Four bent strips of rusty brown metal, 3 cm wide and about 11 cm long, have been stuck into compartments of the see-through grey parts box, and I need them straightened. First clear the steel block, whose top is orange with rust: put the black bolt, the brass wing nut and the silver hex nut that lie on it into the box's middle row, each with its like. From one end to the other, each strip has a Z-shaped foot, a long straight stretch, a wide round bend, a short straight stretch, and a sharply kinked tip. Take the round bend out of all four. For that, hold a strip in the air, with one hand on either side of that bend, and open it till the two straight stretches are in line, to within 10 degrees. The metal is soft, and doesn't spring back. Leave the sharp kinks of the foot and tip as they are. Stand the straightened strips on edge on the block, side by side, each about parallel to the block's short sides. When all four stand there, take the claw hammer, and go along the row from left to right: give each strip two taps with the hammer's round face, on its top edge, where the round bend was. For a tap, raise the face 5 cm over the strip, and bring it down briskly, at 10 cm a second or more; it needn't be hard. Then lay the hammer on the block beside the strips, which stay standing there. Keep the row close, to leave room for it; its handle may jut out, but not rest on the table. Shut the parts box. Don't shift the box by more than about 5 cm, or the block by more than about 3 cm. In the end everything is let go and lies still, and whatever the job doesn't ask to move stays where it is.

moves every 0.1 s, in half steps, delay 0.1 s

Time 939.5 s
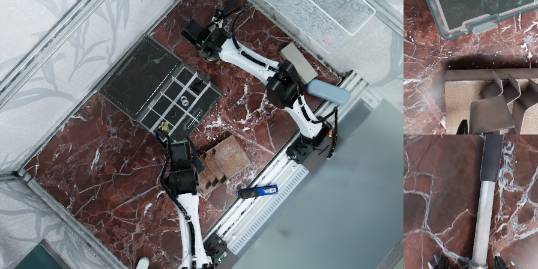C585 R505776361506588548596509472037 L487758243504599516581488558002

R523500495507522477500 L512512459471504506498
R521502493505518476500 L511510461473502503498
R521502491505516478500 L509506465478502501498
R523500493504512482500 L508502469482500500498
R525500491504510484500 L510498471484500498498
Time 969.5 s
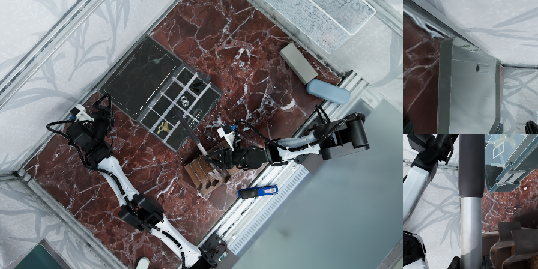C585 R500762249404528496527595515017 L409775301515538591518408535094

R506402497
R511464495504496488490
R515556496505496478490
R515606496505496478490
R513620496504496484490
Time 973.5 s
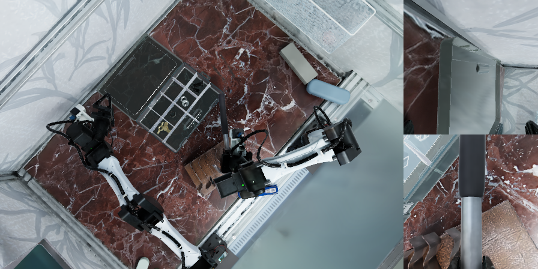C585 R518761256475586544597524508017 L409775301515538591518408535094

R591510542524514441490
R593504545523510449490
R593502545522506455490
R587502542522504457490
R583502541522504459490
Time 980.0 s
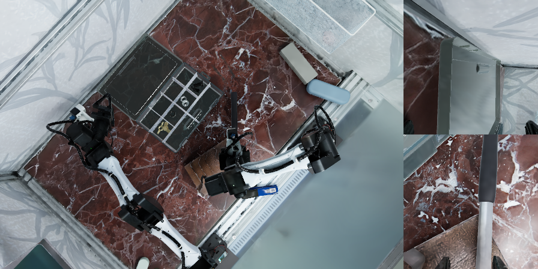C585 R524767260498583555599495510035 L409775301515538591518408535094

R414490551503452506500
R409494546505450509500
R410494540505450511500
R406492540506450513500
R402490537506452517500
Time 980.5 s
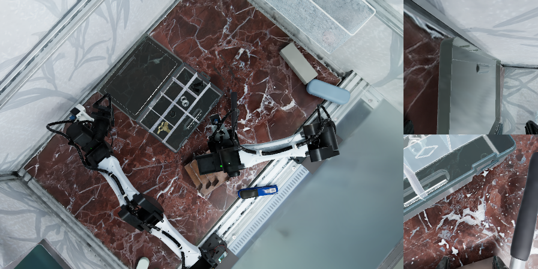C585 R511768274486583553594493534035 L409775301515538591518408535094

R405488532506454517500
R423486518504464517500
R430484511504466519500
R436488508502466516500
R440488508502468518500
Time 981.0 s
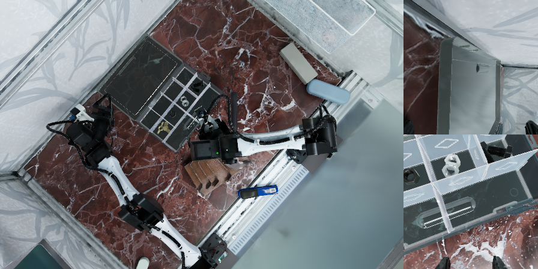C585 R501769281474581553584493553035 L409775301515538591518408535094

R443482506500472518500
R443478501497474520500
R446474495497478522500
R450476495499470522500
R454476498501462522500
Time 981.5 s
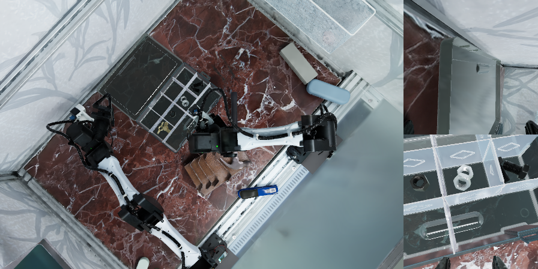C585 R497771285467580551577491563035 L409775301515538591518408535094

R454472498501464524500
R454468494501468526500
R455466488499472526500
R460466485499478524500
R459466487497484524500
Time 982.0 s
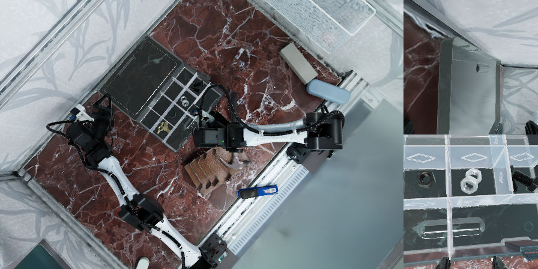C585 R497772286459579546566490574035 L409775301515538591518408535094

R459466487495490524500
R463468487495492522500
R465468489495494522500
R469470492495496520500
R475476493496496516500
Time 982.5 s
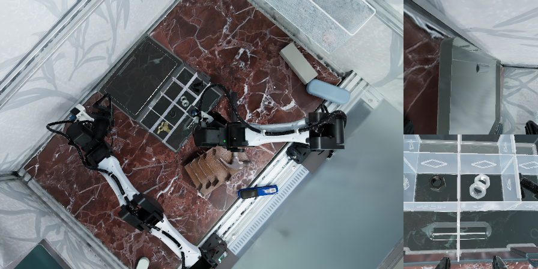C585 R494770285454577544563494577035 L409775301515538591518408535094

R482486496499498510500
R490494499
R496498499
hold
hold
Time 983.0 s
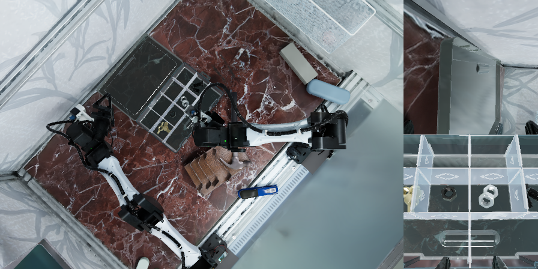C585 R491768284449575542562498578035 L409775301515538591518408535094

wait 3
R496514503 L500506498
R489526505500500500500 L501512496502498500500
R483544510 L503512496
R476562515 L504508499
R475570519 L512502504498500498500
R475564519 L519502507
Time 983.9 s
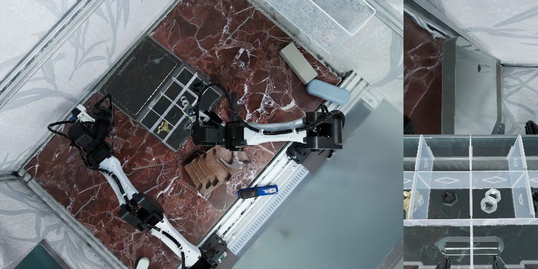C585 R489771286448574543563499578035 L410776301515536592519408533094

R478546513 L527502510494502497500
R481534510 L534502515494504497500
R487526504 L544502520494506497500
R492522503 L549502523496506497500
R494520501 L540502517496504497500
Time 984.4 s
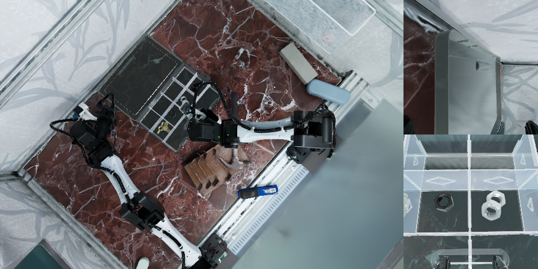C585 R486776288448574543563499578035 L413776303517536592520408532094

R496522501 L535504513494504497500
R498522502 L525504507494502497500
R498518502 L523502507494502497500
R498508500 L525502507494502497500
L529502510494502497500
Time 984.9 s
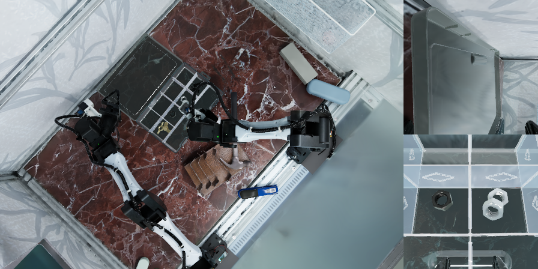C585 R486779288449575542562498578035 L417776305520536591521407532094

R496496499 L533502512494504497500
R496496499 L529504510494502497500
R496496499 L522502505494502497500
R496496499 L514502502494500497500
R496496499 L510502499494500497500
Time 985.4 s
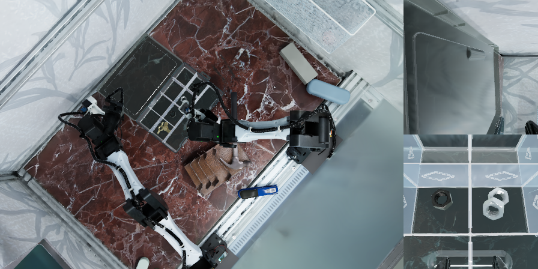C585 R486779288449575542562498578035 L420776307521536591522407531094

R496496499 L510502499494500497500
R498498500 L510502499494500497500
L510502499494500497500
L510502499
L508502499
